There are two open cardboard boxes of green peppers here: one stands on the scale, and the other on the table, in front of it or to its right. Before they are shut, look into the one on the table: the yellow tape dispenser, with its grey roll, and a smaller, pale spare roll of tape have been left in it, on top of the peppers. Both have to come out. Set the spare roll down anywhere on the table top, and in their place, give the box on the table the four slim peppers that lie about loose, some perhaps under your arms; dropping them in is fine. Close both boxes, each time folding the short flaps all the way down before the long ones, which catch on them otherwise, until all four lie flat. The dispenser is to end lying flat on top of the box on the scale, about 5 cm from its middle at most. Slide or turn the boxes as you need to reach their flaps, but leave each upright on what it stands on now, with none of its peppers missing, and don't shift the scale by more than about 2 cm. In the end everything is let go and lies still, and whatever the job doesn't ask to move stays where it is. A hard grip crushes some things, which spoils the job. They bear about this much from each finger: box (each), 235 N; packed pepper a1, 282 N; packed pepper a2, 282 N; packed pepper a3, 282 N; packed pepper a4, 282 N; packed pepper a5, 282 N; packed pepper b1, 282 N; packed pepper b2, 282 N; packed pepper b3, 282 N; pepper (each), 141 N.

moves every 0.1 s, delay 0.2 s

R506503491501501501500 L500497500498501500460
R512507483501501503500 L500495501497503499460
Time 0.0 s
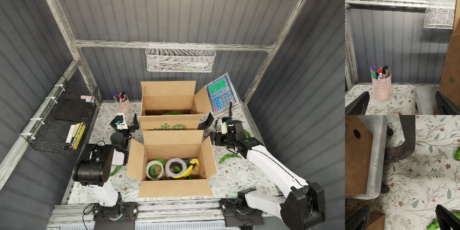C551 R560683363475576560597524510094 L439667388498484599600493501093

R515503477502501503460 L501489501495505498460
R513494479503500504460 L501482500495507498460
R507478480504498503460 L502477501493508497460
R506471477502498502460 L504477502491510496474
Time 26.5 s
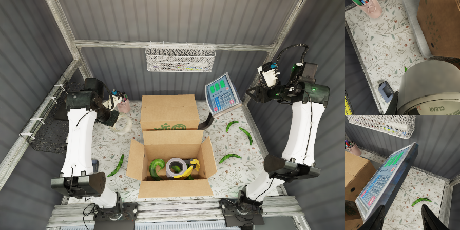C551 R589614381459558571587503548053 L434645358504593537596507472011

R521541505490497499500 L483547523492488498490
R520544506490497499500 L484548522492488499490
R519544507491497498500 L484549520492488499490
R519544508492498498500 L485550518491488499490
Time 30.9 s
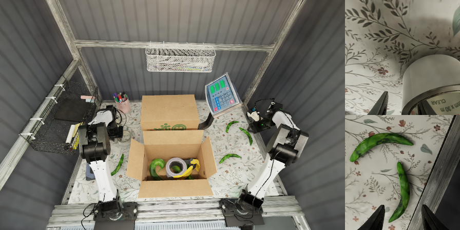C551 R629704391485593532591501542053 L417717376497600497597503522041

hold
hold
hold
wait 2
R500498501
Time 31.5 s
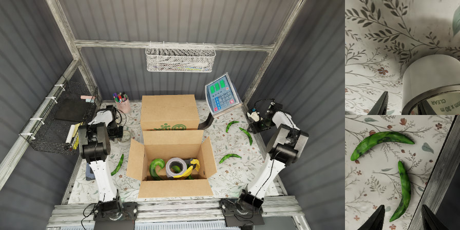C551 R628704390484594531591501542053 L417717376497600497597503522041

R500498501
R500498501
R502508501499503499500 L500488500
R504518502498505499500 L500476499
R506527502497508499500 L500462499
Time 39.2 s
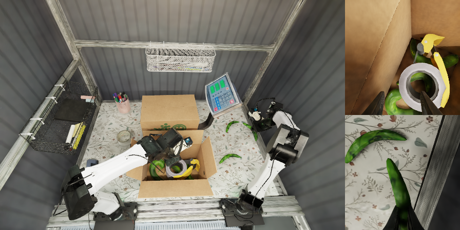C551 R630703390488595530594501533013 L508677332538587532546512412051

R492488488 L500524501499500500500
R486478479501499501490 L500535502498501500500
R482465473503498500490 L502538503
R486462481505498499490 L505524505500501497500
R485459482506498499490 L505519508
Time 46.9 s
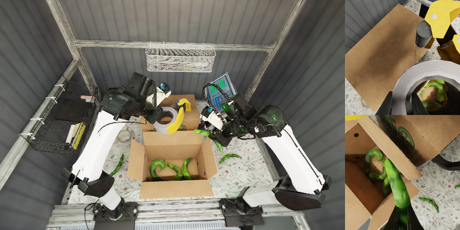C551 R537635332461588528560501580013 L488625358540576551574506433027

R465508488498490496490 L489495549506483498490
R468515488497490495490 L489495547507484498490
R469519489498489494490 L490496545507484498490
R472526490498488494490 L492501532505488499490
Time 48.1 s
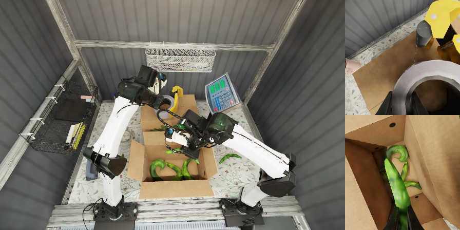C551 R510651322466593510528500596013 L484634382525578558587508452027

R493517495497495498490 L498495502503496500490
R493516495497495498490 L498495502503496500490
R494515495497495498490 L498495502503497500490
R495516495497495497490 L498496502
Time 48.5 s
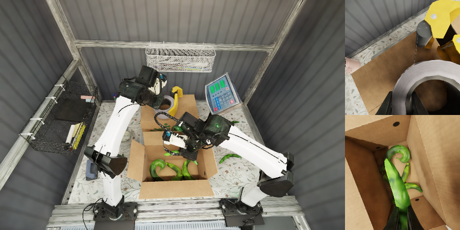C551 R509654321466594509524500597013 L484635383524578558588508453027

R496515494497495497490 L499496501
R497513495498496498540 L500496499501500500525
R499511495498497498540 L500496499501500500525
R500509496498498498532 L500497498501500500522
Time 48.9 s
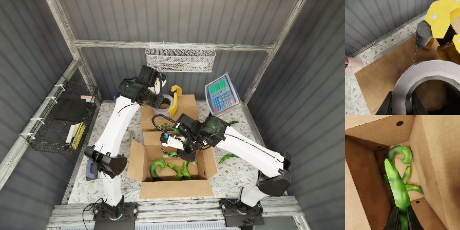C551 R507656321467594507521500598017 L483635384522577559589509455028

R500507497498499499500 L498503494498501501500
R501507497498499498500 L498509492495501503500
R501507497497499498500 L498514494494501503500
R501506497498499498500 L499517495493501504500
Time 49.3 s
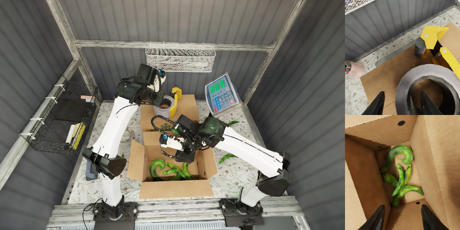C551 R507657320467594507520500598053 L484630385525572565590508456051

R501506497 L499515497494501503500
R502505498 L500513499495501503500
R501503499 L501510501497501502500
L501508503
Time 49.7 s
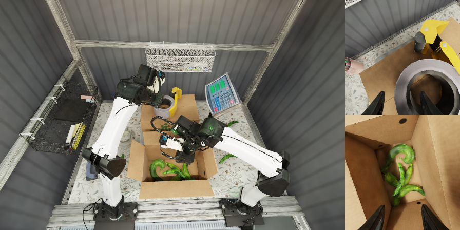C551 R507658320468595505519501598053 L483631383524575562589508456051

L501504503
L501502502
hold
hold
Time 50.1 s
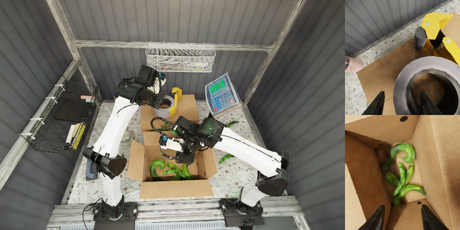C551 R507659320468595505519501598053 L483633383523576560589509456051

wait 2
R510492504500504501500 L498493499501500499500
R518485508500508502500 L496485497503500499500
R529477512501512504500 L494478494504500498500
R537468514502515506500 L493473492504500498500
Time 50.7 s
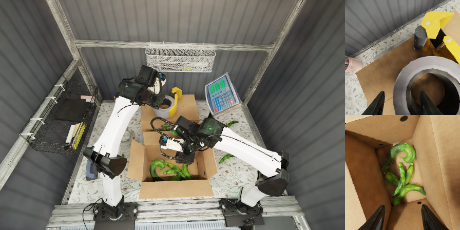C551 R507659320469595505519502598053 L483634383523577560589509455051

R535466511502515507500 L493477491503500498500
R536467510502515506500 L490483490
R535469511502516506500 L485492488
R538470513502517506500 L478492486498499499500
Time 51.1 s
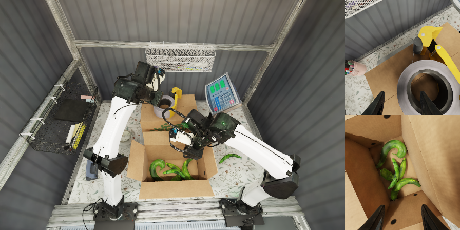C551 R516653324467594509531501595053 L483626382524573564589510455051

R541469512502518507500 L472490483
R543469511503518507500 L469489479499499497500
R542471511502518507500 L467485474500499497500
R543475510502518506500 L468484473502499496500
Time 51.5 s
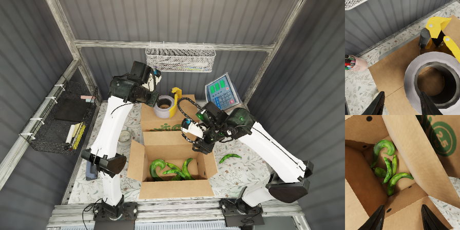C551 R527646329465592516545502589053 L477628381523576561589509456051

R543478510502518506500 L470489474501500497500
R543482509502518506500 L472496476500500497500
R543483509502518507500 L475497480501500497500
R543485509502518506500 L477502480500500497500
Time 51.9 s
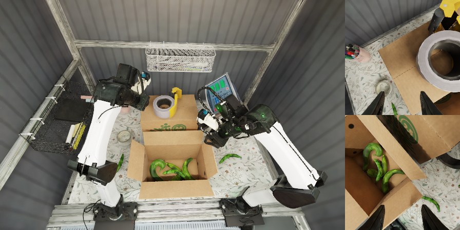C551 R539640334465591524561503579053 L467628374522578559591507458051

R542489509501518506500 L478502481
R541492509501517505500 L479502482502501498500
R541494509501516505500 L480503482502501498500
R541496509501515505500 L483505483502501498500
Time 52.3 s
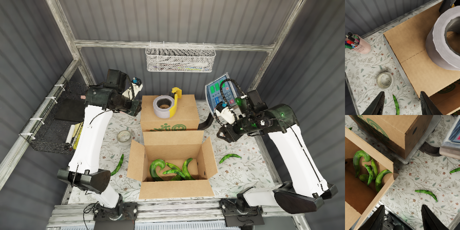C551 R553637340467588532577506564053 L458633369521581555591504460051

R540498509501515504500 L483509483502500498500
R538500509502515504500 L484510484502500498500
R536501510502515504500 L485509485502500498500
R536502513503515504500 L486509487503500498500
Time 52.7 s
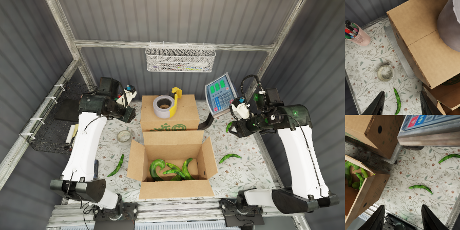C551 R568637345471588538588509547053 L452640364520583552592503461051

R535502518504515504500 L487511487502500498500
R533506522504515504500 L487512486
R531510526503515503500 L487512486502500499500
R528515530502515503500 L488512486
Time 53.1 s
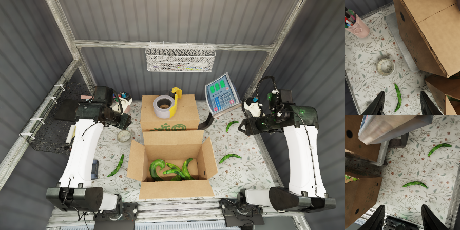C551 R580639349475587542595513529053 L447647360519585550593502462051

R527518532501515503500 L489513487503500499500
R526520533502516503500 L490514487502500499500
R526520534502517502500 L490514487
R525521535502518501500 L491515488502500499500
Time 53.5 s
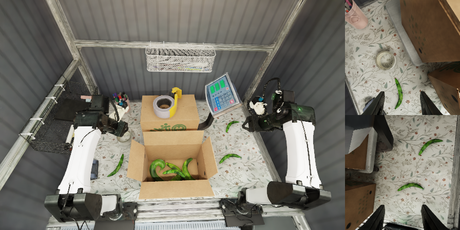C551 R589646356479588542598516515053 L442656356518586548593501463051

R526521536502518500500 L491516487
R527523536501519500500 L492516488502500499500
R527524535501519499500 L492516488502500499500
R526525535501520499500 L493516488502500499500
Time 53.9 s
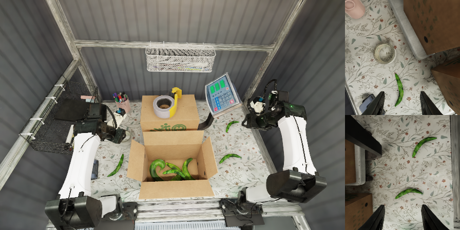C551 R594655365482589542598519502053 L439664352517588545593501464051

R525526535501520499500 L494517487502500499500
R524526535501520498500 L494517487502500500500
R524526535501520498500 L495517487502500500500
R523527535502520498500 L495517488502499500500
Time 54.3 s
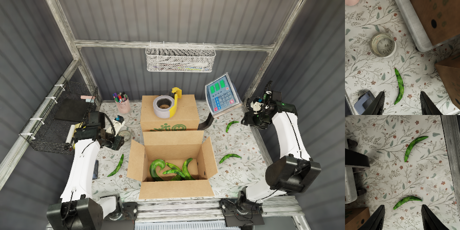C551 R600665374488590541597519486053 L436673347516589542594500465051

R522527534502520498500 L494518488
R520528534502520497500 L493519488502499500500
R518528535501520497500 L493519488502499500500
R516529535501520497500 L494519488502499500500
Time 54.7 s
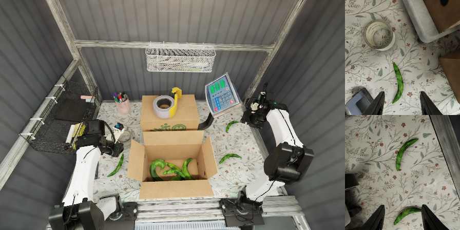C551 R605675384495592540593519470053 L434682342515590540594500466051

R516528535502520497500 L494519488502500499500
R516523537503521496500 L494519488502500499500
R515520539505521495500 L494519489502500499500
R513508532506516495500 L498510494
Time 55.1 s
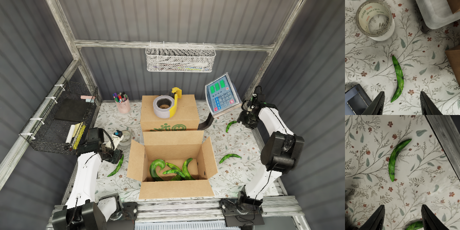C551 R607689392500594534588516455053 L431691338513592538595500467051

R511507528505516495500 L498508494503500499500
R510506526505515495500 L497506495503500499500
R509507528505515495500 L497509493
R508505520504512495500 L499505495
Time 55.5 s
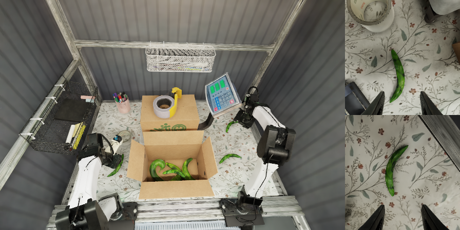C551 R609696399507594533581514444053 L430697335513592537595500468051

R508504517503511495500 L500503496
R508500516504510495500 L500501497503500499500
R507500518504510495500 L500502496
R507501516504509496500 L500502496
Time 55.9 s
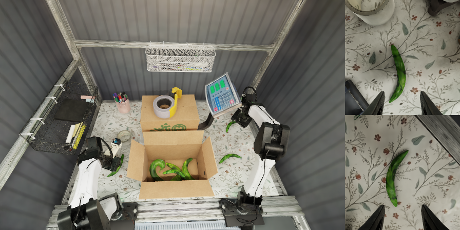C551 R609701403511594532577512437053 L428701333512592536595500468051

R507501514503509496500 L500501497502500498500
R507500513503508496500 L500501497
R507499514503508495500 L501501497
R506500513503507495500 L501502496501500498500
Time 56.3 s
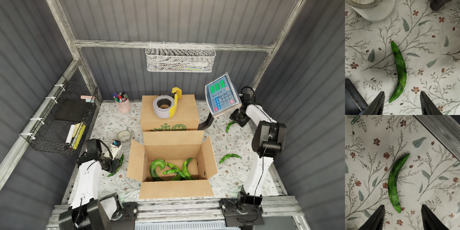C551 R609703406514594532574512433053 L428703331512593536595501468051

R506499510503506496500 L502499497
R507497507503505496500 L502497499
R508494507503505496500 L502497499502499498500
R508494507503504496500 L502497499502499497500
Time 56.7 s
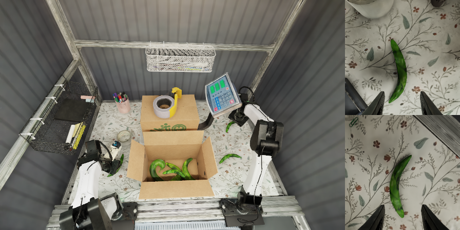C551 R608705408516594531572511431053 L427704331512593536595501468051

R508494507503504497500 L502497499502499497500
R507495507503504497500 L502497499
R506495506503503497500 L503497499
R505497504502502498500 L503499498
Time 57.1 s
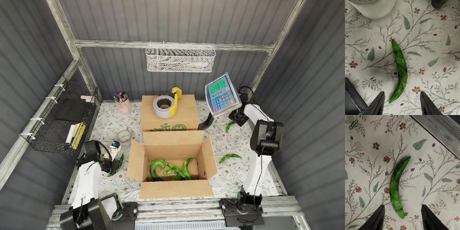C551 R609704409517593532571511430053 L427704331512592537595500469051

R503499502 L502500498
L501501498
hold
hold
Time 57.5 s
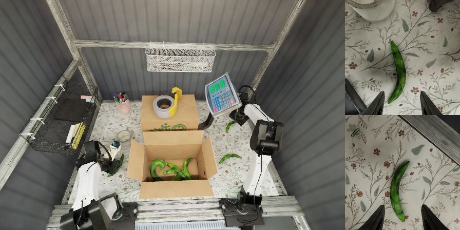C551 R610703410520592533569511429053 L428703331514591538595499468051

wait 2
R499510503499501498500 L500510504
R498520507498502496500 L501519507
R496530510497503494500 L501528512
R494534510496503493500 L500530517
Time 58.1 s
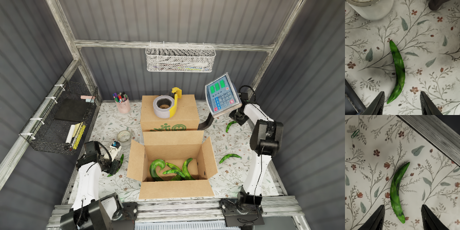C551 R610704410521592533569510428053 L428705330514592537595498468051

R493530509498502495500 L498527519503498502500
R494524508499502496500 L496523518505498503500
R496516507501502497500 L495517516505497503500
R496512507 L495514514505498504500
